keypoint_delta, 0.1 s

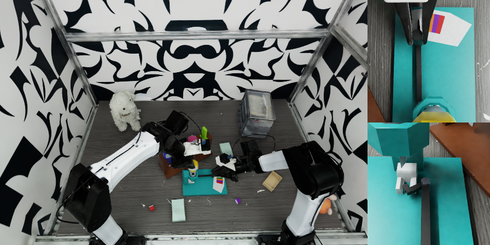R 133 841 399, -90 42 -5, -5 0 100, 15. L 30 711 380, 53 85 1, 3 -1 -100, 32. Camera 889, 0 78 63, 100 0 0

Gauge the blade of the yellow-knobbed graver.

R500500500500500496500500505 L501509500500500534502499470
